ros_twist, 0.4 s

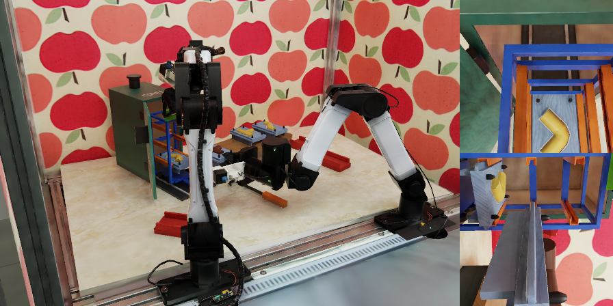R 310 104 138, 95 32 -1, 0 2 100, 14. L 450 215 249, 66 23 -71, 33 -94 0, 46. Camera -699 577 632, 83 -40 -40, -43 -90 0

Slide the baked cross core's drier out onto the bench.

right_twist: {linear: {x: 0.024, y: -0.052, z: -0.007}, angular: {x: -0.03, y: 0.01, z: 0.00}}
right_gripper: {position: 0.000}
left_twist: {linear: {x: 0.000, y: 0.000, z: 0.000}, angular: {x: 0.00, y: 0.00, z: 0.00}}
left_gripper: {position: 0.030}
